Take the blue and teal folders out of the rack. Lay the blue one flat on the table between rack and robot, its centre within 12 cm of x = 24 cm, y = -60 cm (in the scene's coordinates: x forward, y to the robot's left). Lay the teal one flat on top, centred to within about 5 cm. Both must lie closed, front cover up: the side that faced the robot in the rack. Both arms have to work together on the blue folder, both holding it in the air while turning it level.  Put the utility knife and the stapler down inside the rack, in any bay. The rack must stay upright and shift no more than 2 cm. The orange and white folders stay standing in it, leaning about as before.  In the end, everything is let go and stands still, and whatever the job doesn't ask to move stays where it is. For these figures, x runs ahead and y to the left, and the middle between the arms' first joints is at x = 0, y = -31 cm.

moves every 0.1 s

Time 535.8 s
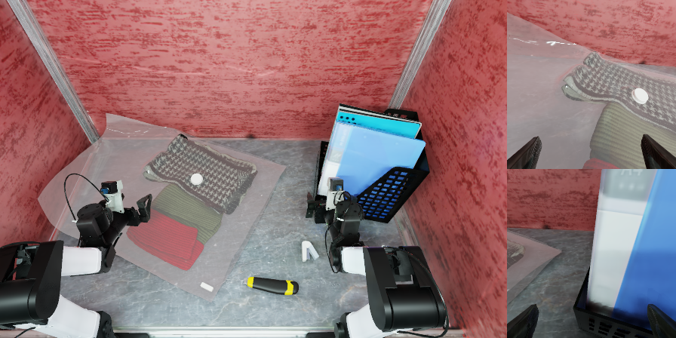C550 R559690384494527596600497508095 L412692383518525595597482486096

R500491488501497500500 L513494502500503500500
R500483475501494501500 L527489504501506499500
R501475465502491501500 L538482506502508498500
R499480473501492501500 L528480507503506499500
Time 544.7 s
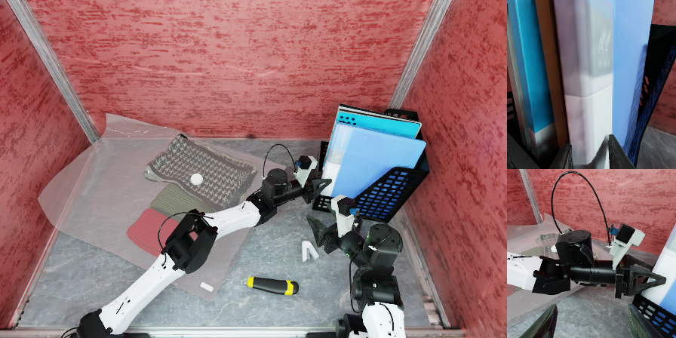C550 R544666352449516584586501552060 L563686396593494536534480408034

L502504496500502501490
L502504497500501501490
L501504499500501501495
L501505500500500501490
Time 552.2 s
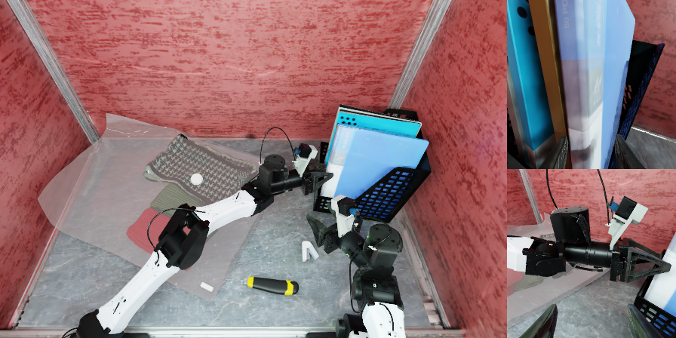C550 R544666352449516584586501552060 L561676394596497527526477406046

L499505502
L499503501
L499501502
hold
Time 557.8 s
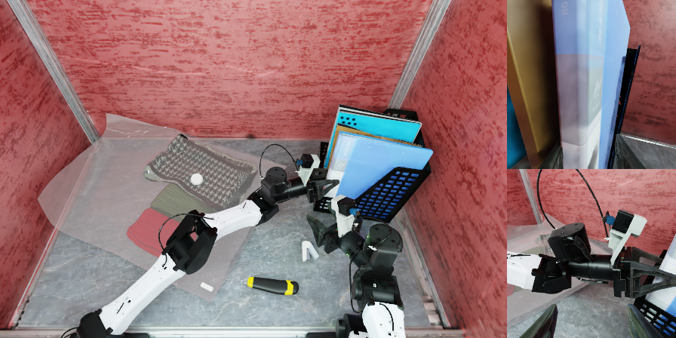C550 R544666352449516584586501552060 L565676389596482522519484403047

L504533501499498504500
L503534502498498504500
L503534503498498505500
L503533503498498505500
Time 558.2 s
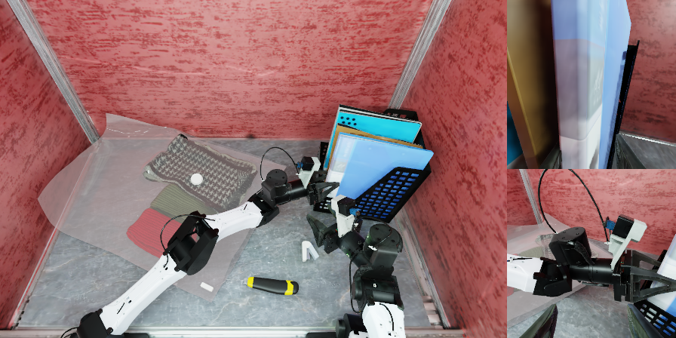C550 R544666352449516584586501552060 L566680388596483521519485403047

L502525504498498504500
L500513504498498503500
L499501504
L499496503
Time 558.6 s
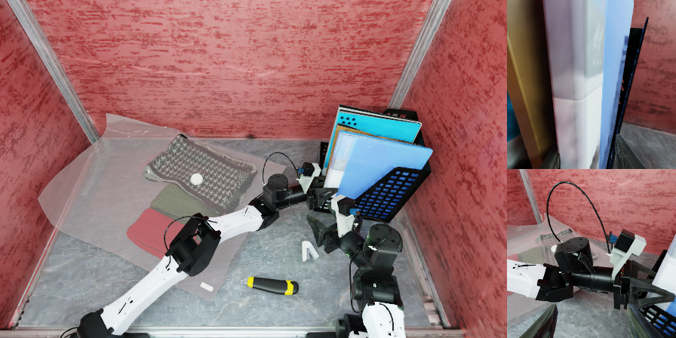C550 R544666352449516584586501552060 L567686388597486522520484403047

L499496502
L499495502
L499494501
L499493501
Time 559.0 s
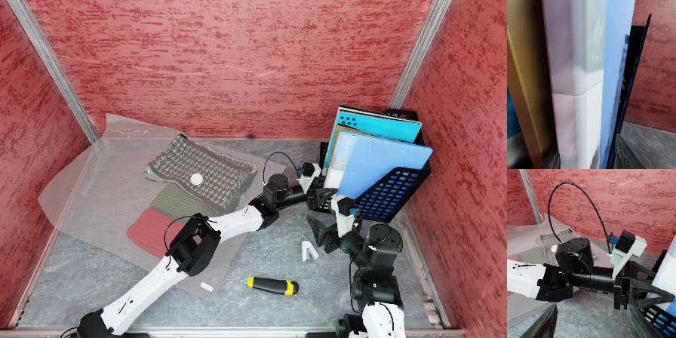C550 R544666352449516584586501552060 L567687389597487523520484404047

L499493501
L499493501
L499493501
L499493500
L499493503501500499495
L498492505501500499495
L498492505501500499490
L499494502501500499490
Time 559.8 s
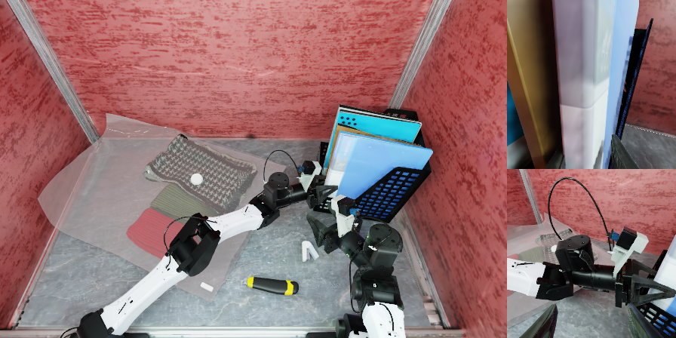C550 R544666352449516584586501552060 L567685389596487524521484404037

L500498500501501499490
L500499500501501499490
L500499500501501499490
L500499499500501499490
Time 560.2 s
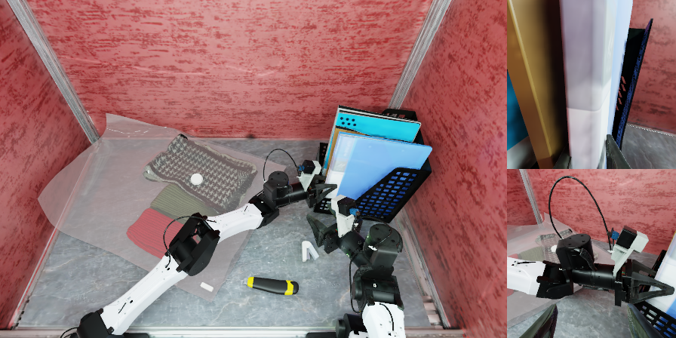C550 R544666352449516584586501552060 L567685389597488522520484403029

L499499500500500499490
L499499501500500499490
L499500501500500499490
L499500501500499499490
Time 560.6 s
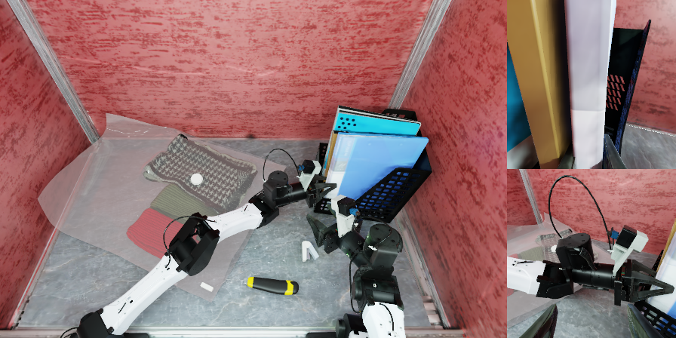C550 R544666352449516584586501552060 L566685389597487522519484403025

L500500501500499499490
L500500501500499499495
L499500502500499499495
L499500502500499499495
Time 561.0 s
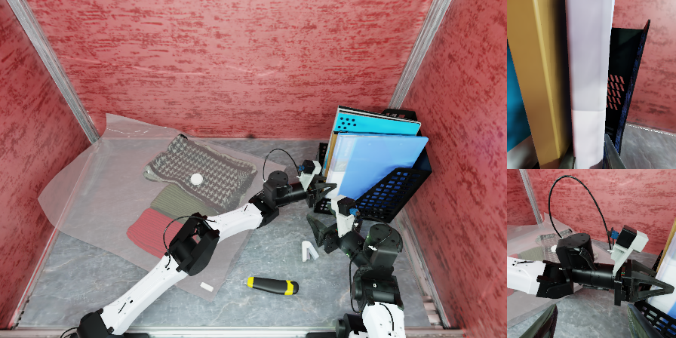C550 R544666352449516584586501552060 L566685389597487521519485403024

L499500502500499499505
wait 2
L498491501
L496481502
L494473502
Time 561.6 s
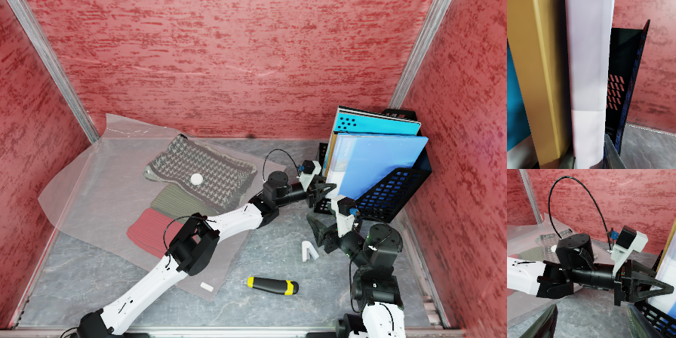C550 R544666352449516584586501552060 L566685389597487521519485403024

L493464501
L493455501
L493447502
L493439502
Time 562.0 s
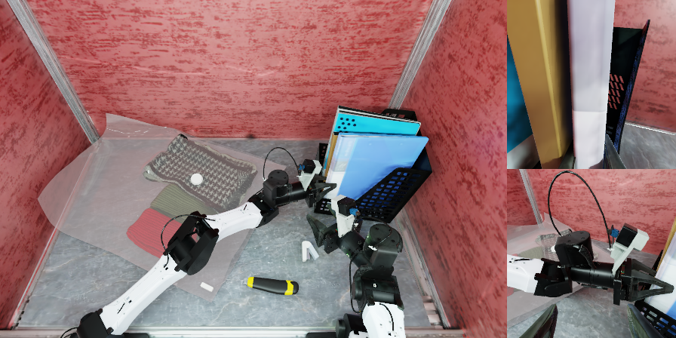C550 R544666352449516584586501552060 L566684389597489521519485403024

L492432502
L491425502500499496500
L491429503501499495500
L491423503502499493500
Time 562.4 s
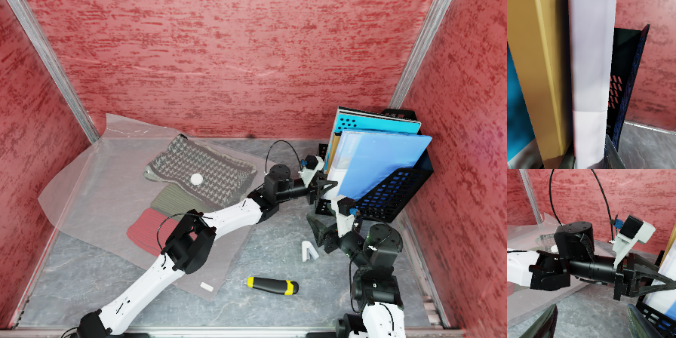C550 R544666352449516584586501552060 L566681389598494521519483403024

L491426503502499492500
L490427503503499492500
L490430503503498491500
L489421503503498491500
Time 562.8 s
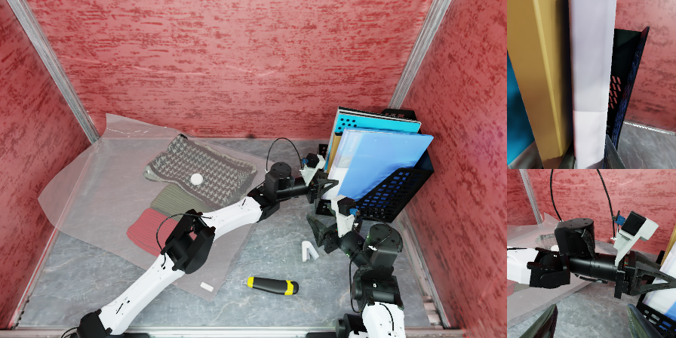C550 R544666352449516584586501552060 L567680389598495520519483403024

L489421503503498491500
L489422503503498491500
L489424503504498490500
L489426503504498490500
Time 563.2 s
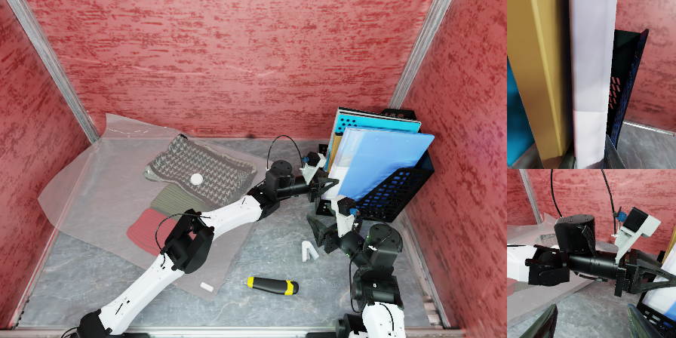C550 R544666352449516584586501552060 L567679389598496520519482403024

L489426503504498490500
L489428503504498490500
L489426503505498490500
L490440503505498492500
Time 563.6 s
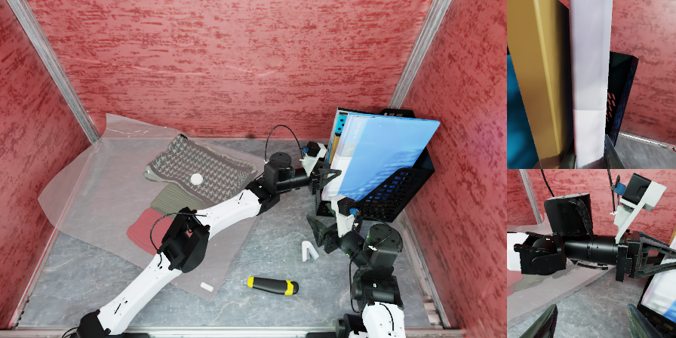C550 R544666352449516584586501552060 L566665389597491521519481404023

L492461503505498495500
L495486504504498498500
L498509507503498502505
L500525508502498504500
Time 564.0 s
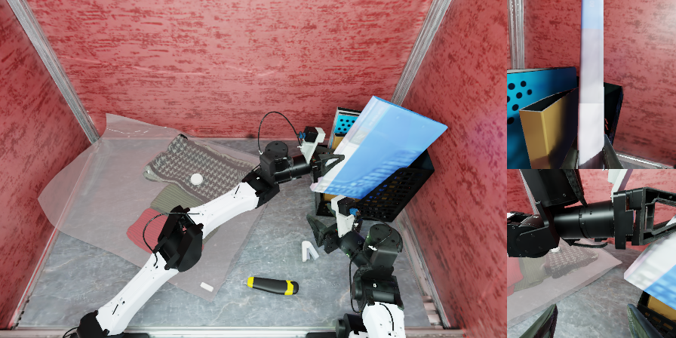C550 R544666352449516584586501552060 L564650388596482520517481403021

L501529508502498506500
L501528508502498505500
L501528508501498505500
L501527507500498505500
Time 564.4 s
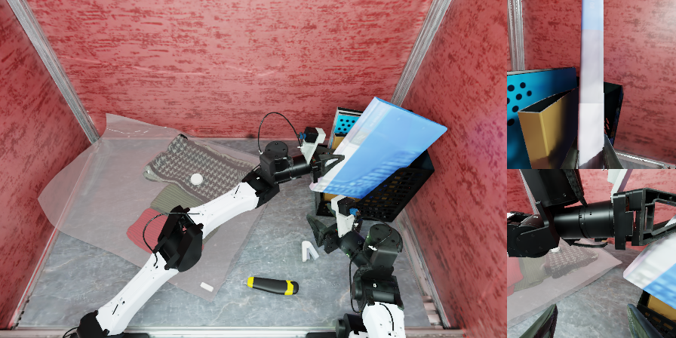C550 R544666352449516584586501552060 L564650388596482520517484403021

L501527507499498504500
L501526507498498504500
L502524507497499504500
L502523506497499504500
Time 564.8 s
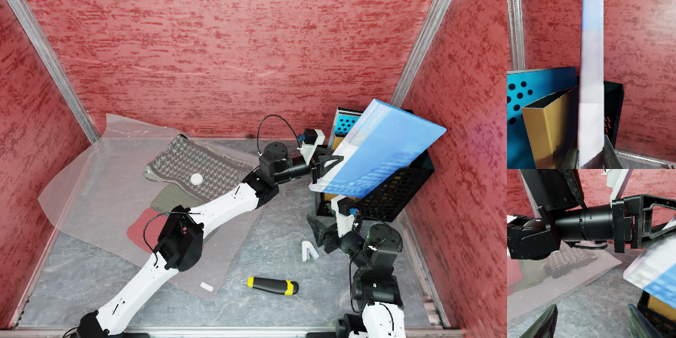C550 R544666352449516584586501552060 L564652388596482520517486402021

L502521506497499505500
L502517504496499505500
L502513503496499504500
L502510502496499503500
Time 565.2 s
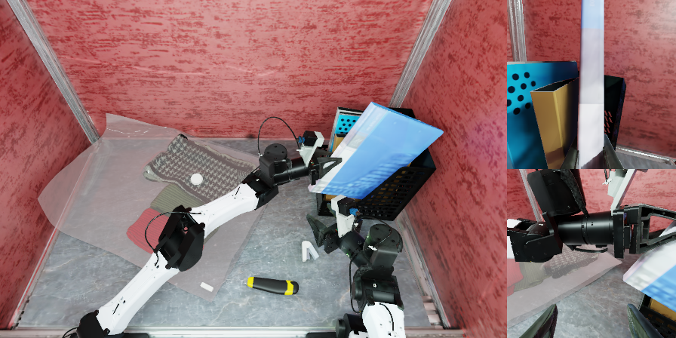C550 R544666352449516584586501552060 L564655389597483520518487403021

L502508501497499502500
L502506501497499502500
L502505500497499501500
L501504501
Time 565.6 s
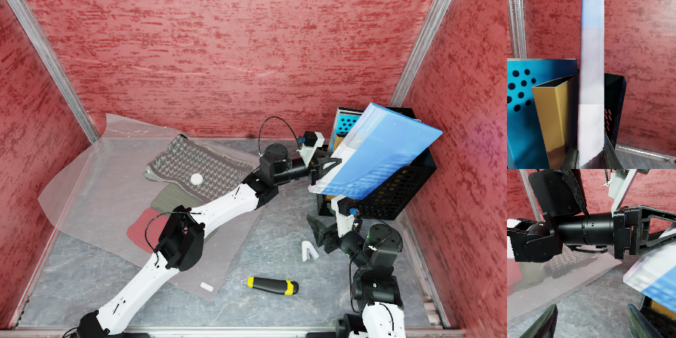C550 R544666352449516584586501552060 L564656389597484520518486403021

L501504500
L501504500
L501504500
L501504500
L501504500
L501504501
L501503501
L500502501
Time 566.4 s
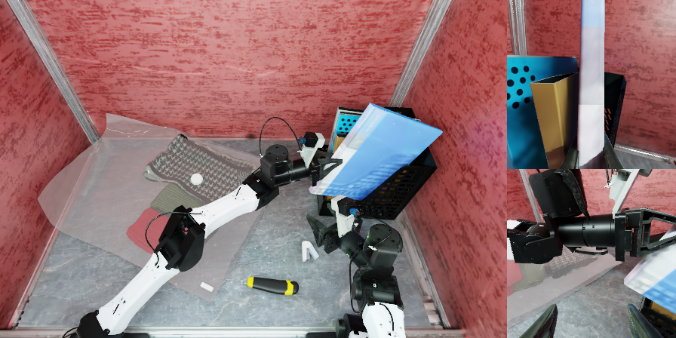C550 R544666352449516584586501552060 L564656389597485521519485403021

hold
hold
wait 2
L492495501499503498490
L484491501498507496490
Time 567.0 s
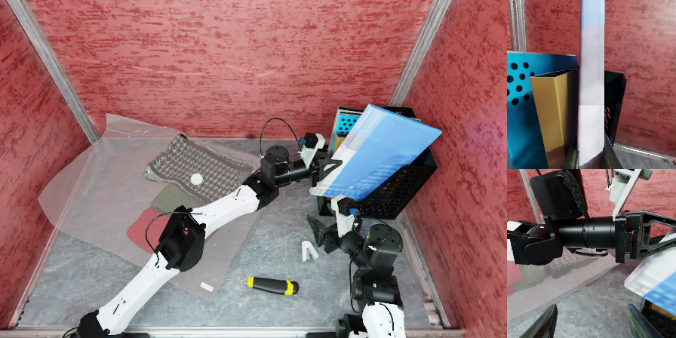C550 R544666352449516584586501552060 L564658389597486521519483403021

L476484500498509494490
L469468499499511490490
L463466499501510490490
L461464499504508489490
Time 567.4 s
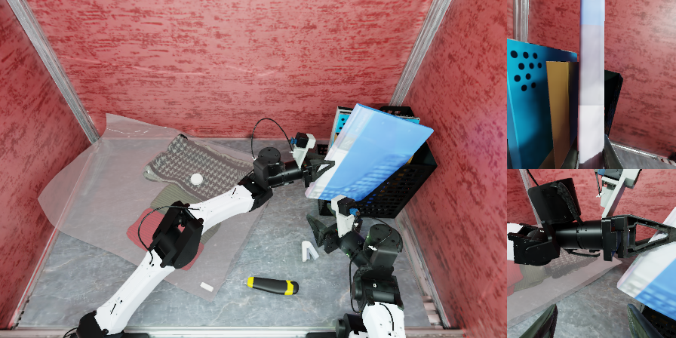C550 R544666352449516584586501552060 L559659390597483519515475404021

L463462497506507489490
L472464496507506491490
L475463495508506491490
L476462495509505491490
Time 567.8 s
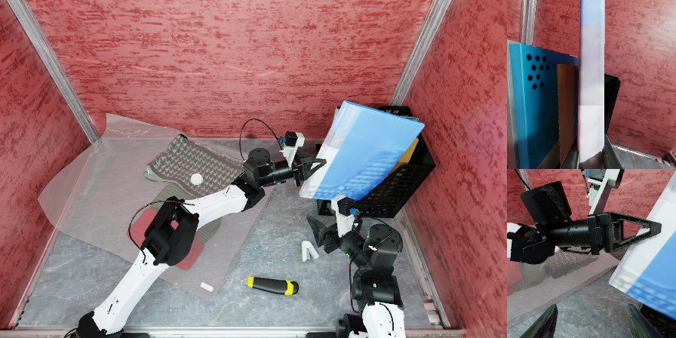C550 R544666352449516584586501552060 L554658390596480519513473405021

L475461494509505491490
L476460494509504492490
L477460494510504492490
L478459494510504492490
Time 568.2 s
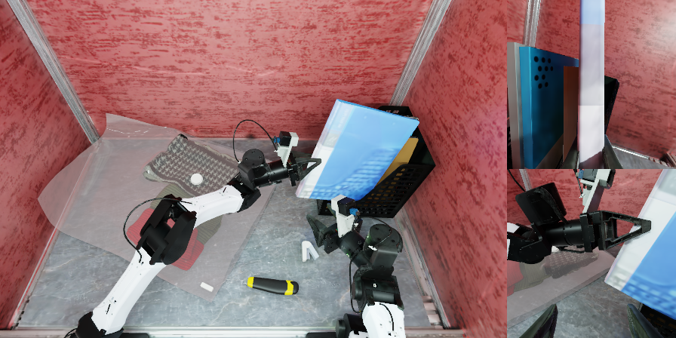C550 R544666352449516584586501552060 L550658390596478520513471405020

L478458493511504491490
L479458493511504492490
L482458493511504492490
L484458493511504493490
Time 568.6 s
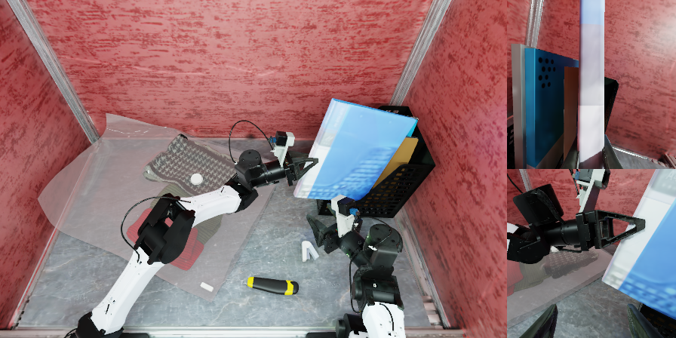C550 R544666352449516584586501552060 L548657391595477520512470405020

L486459493511504493490
L486459492512504493490
L486458492512504493490
L487458492512504493490
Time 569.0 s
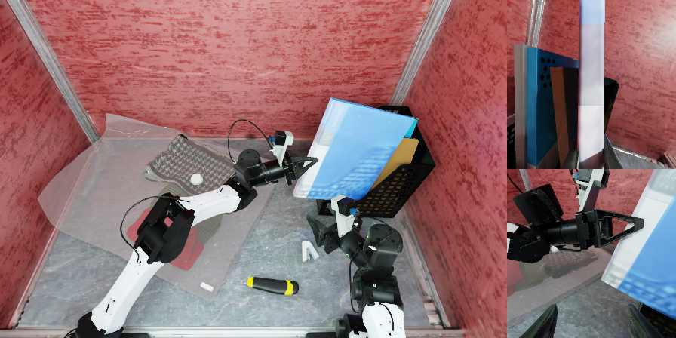C550 R544666352449516584586501552060 L547657391595477520512469406020

L488460491512504493490
L491461489512503493490
L495463487511502493490
L499465486511502493490
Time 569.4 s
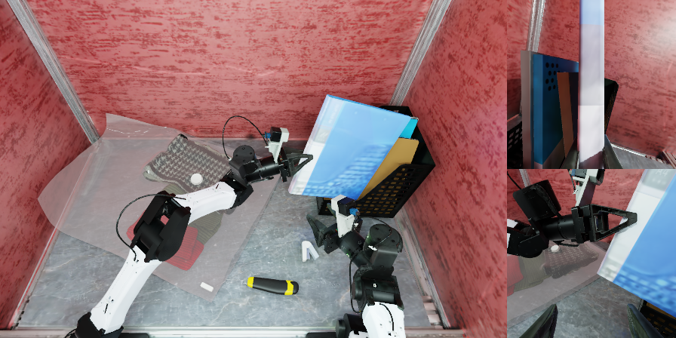C550 R544666352449516584586501552060 L544655393596477518511471405020

L500467487510502493490
L501471488509502493490
L501475488508502494490
L502478488508502494490
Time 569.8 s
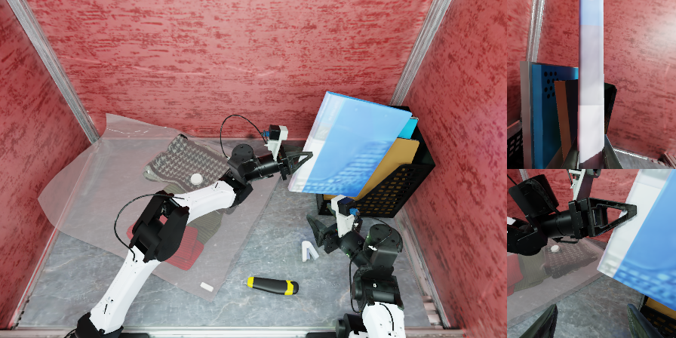C550 R544666352449516584586501552060 L543652392595474518511474404020

L502480489506502495490
L503485490505502497490
L503491493502502498490
L502498496
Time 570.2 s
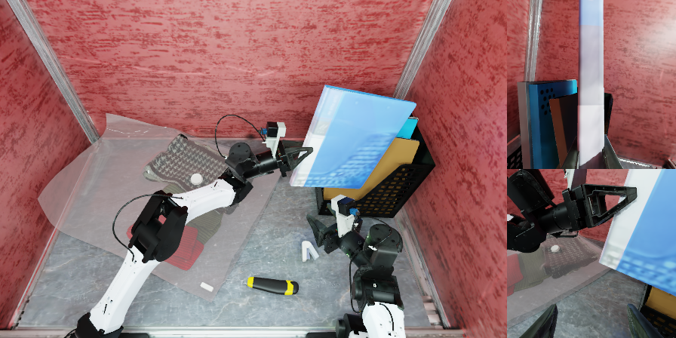C550 R544666352449516584586501552060 L543646391594469516510480403020

L503505498
L504510499497502502490
L504510499497502503490
L504510499497502503490
L504510499497502503490
L504509499497502502490
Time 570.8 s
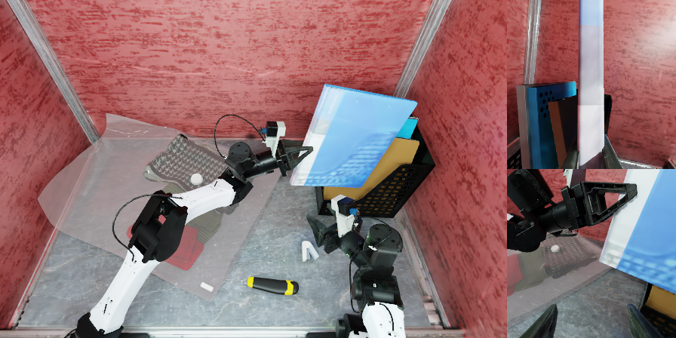C550 R544666352449516584586501552060 L543646391593468515510481402020

L503508499497501502490
L502507500
L502506500
L501505501
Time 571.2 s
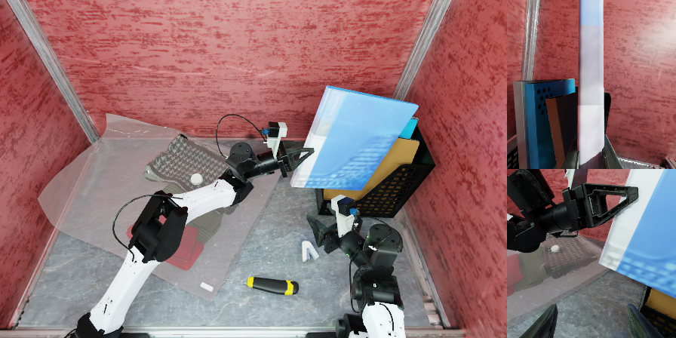C550 R544666352449516584586501552060 L543646390594469515509479403020

L500504501
L500504501
L500503501
L500503501
L500503501
L500503501
L500503501
L500503501
L500503501
L500503501
L500503501
L488501500500500499490
L475499499500500498490
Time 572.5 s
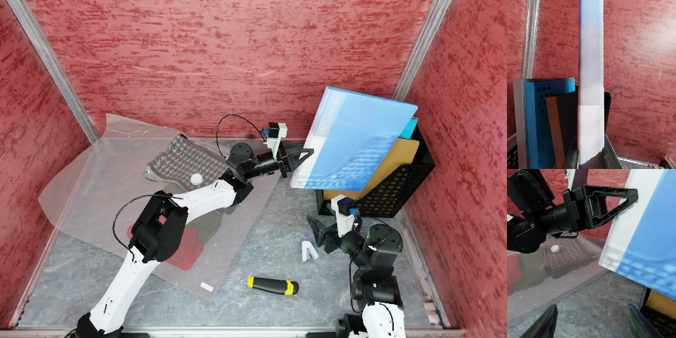C550 R544666352449516584586501552060 L543649390594470515509478403020

L464496497501500497490
L457482496503500495490
L448463496507499492490
L446458494508499491490
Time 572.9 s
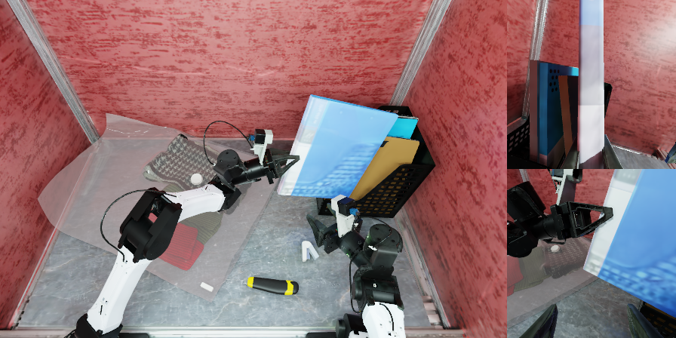C550 R544666352449516584586501552060 L532653390594472518510473404020

L446459492508500492490
L448462490508501493490
L455468490507501495490
L456470486505502497490
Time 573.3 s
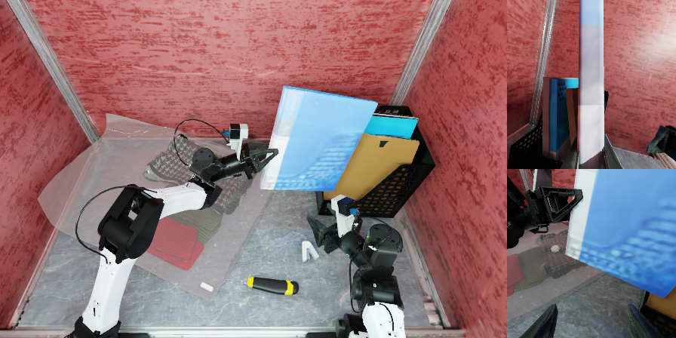C550 R544666352449516584586501552060 L519647390593467518510475404020

L457471483504502498490
L457472481503503499490
R496493500502498504500 L457470478504503500490
R491487499504495508500 L458470476503503501490
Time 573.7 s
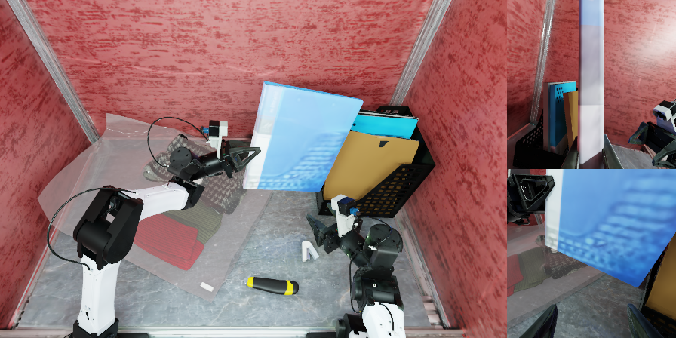C550 R544665352449515585586501552060 L505640385593467515507476403020

R488481498506493511500 L459473474502503501490
R488486498504493510500 L471480481501503501490
R486486497504491511500 L473483481500503501490
R484485496504490512500 L471487481498502503490
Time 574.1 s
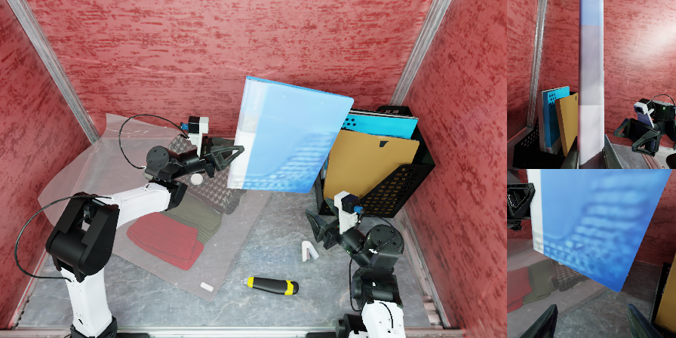C550 R543660353445506583583504555060 L497632378594467511504480402020

R482482495504488513500 L466487478497502504490
R485485495503490510500 L473488484498501503490
R485483495503489510500 L474486484497501502490
R484482494503488510500 L474490483495501503490
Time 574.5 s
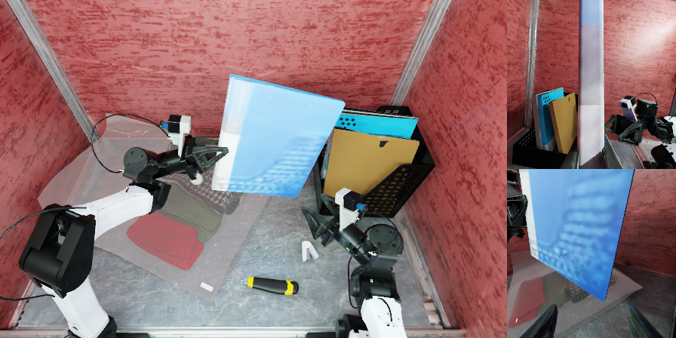C550 R539655352437497578577511563060 L487625370595469507502482402020

R482480494504486511500 L469493480493502504490
R485484494503489509500 L475494487494501503490
R485482493503488509500 L475492487494501503490
R484479492504487509500 L474493486493501503490
